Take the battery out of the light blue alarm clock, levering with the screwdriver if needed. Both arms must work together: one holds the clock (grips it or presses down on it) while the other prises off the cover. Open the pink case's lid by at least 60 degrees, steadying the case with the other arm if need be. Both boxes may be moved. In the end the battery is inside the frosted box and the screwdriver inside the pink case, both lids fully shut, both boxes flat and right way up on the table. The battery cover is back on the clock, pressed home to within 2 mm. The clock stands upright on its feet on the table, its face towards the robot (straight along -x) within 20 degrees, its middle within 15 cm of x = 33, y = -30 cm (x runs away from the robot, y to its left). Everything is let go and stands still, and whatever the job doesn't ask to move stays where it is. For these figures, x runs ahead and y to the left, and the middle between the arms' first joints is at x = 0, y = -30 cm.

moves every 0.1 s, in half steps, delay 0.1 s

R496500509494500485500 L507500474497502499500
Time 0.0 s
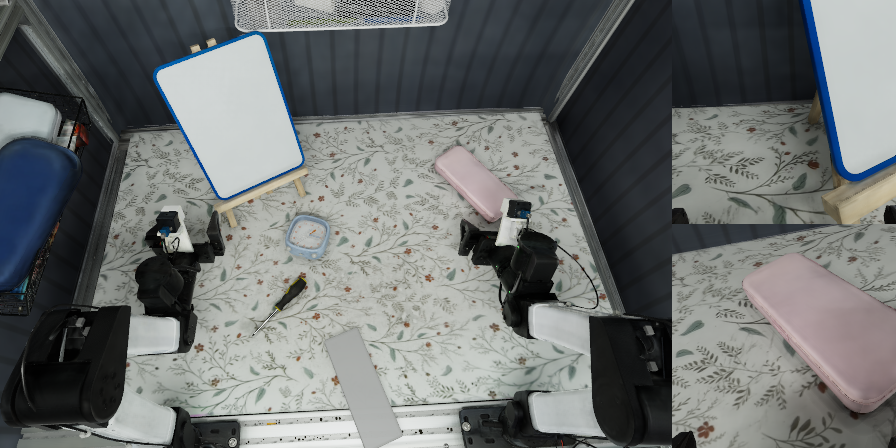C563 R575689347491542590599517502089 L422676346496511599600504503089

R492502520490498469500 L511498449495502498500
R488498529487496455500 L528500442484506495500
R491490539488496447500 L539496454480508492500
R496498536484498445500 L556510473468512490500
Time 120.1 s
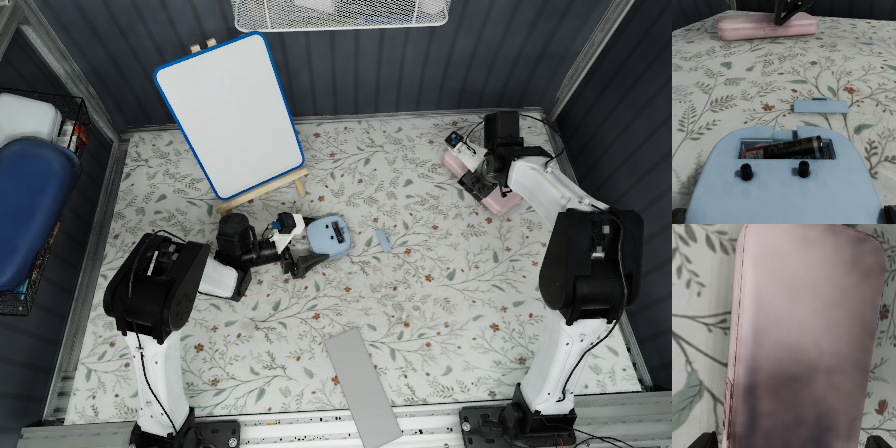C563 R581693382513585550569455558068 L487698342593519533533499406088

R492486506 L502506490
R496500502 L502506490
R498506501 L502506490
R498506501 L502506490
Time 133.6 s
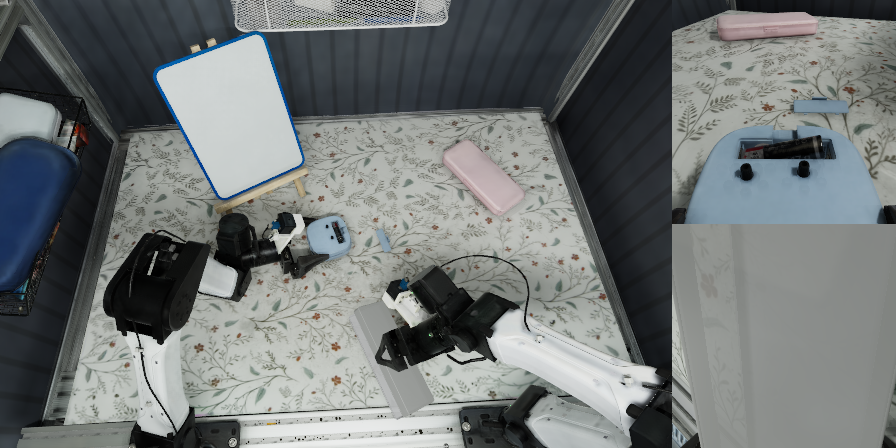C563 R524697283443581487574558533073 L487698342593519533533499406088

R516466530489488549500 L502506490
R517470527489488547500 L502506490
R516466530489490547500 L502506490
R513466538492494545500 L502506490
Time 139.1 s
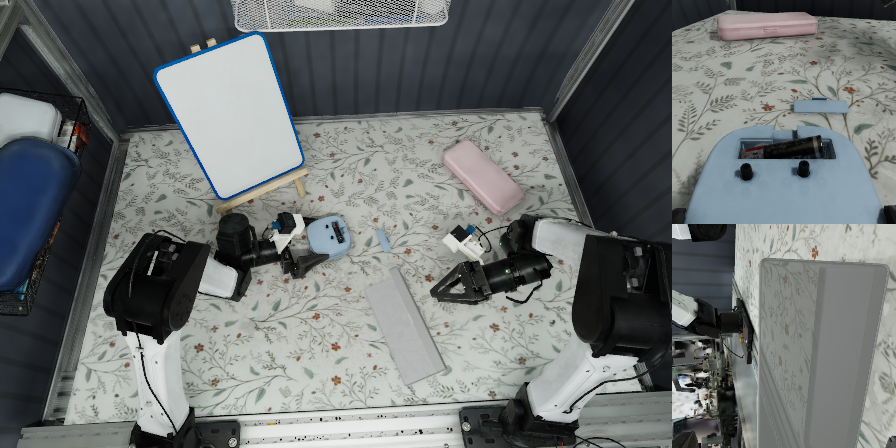C563 R542681308411541482537591521084 L487698342593519533533499406088

R442408535500504448492 L502506490
R442432544498510445492 L502506490
R444450557499514442492 L502506490
R446470565502518440492 L502506490
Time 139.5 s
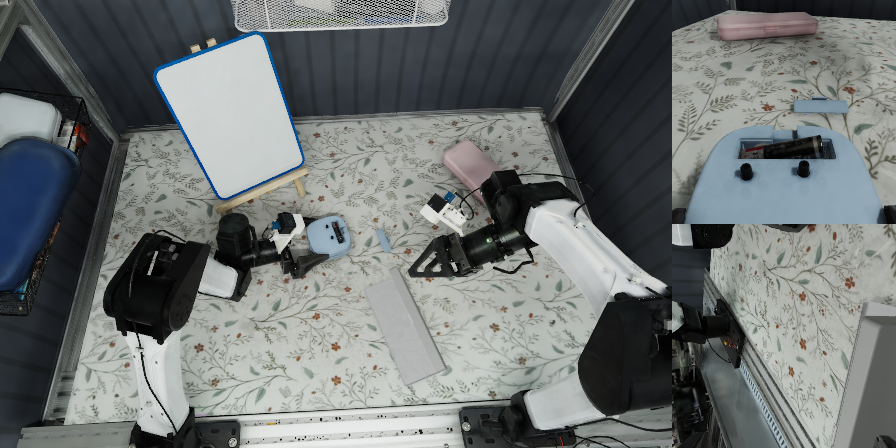C563 R530665313423561482555579529073 L487698342593519533533499406088

R449482566507518440492 L502506490
R469504553503518451492 L502506490
R470522554503518451492 L502506490
R466530559506518447492 L502506490
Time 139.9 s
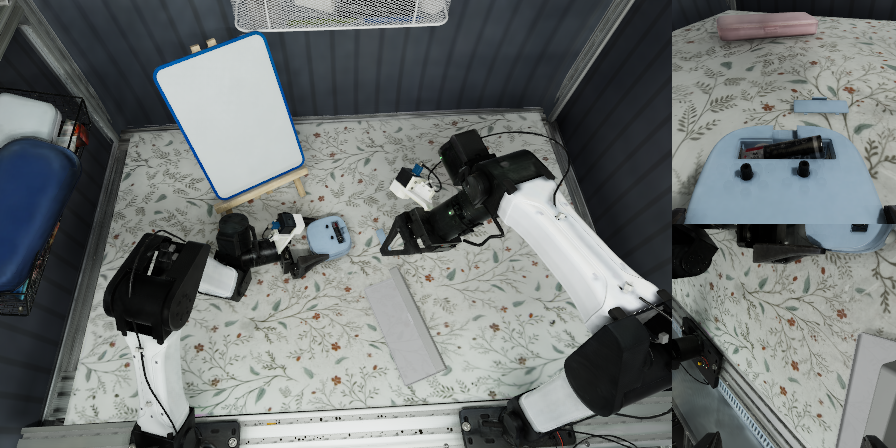C563 R522660319437577487571563531061 L487698342593519533533499406088

R451534569513514443492 L502506490
R444540570517512441492 L502506490
R473540555513514452492 L502506490
R479550554513516452492 L502506490
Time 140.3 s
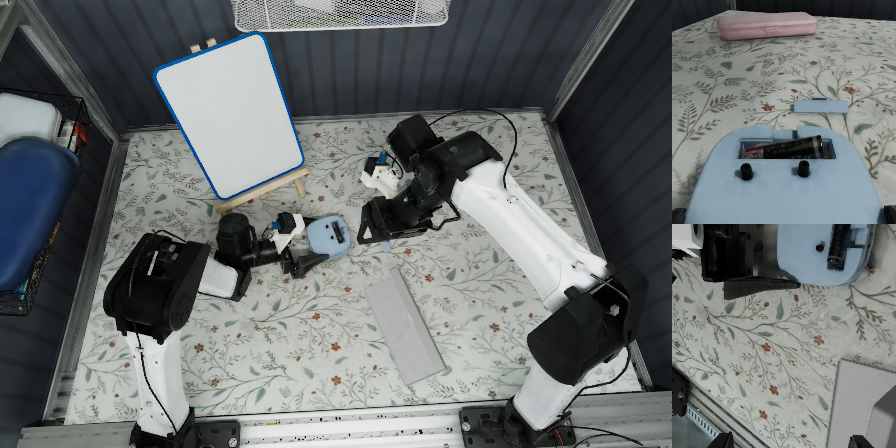C563 R510663327456590493583543535049 L487698342593519533533499406088

R479556554515514451492 L502506490
R475550556516512458492 L502506490
R468562551517510459492 L502506490
R475568547514510459492 L502506490
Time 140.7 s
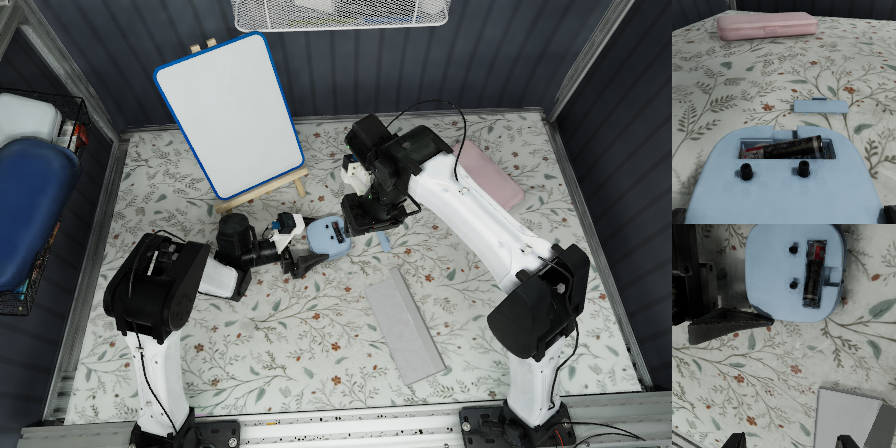C563 R505670332473596498590526535038 L487698342593519533533499406088

R476566553516510462492 L502506490
R480566547516510467492 L502506490
R489560535512510471492 L502506490
R495550530512508476492 L502506490
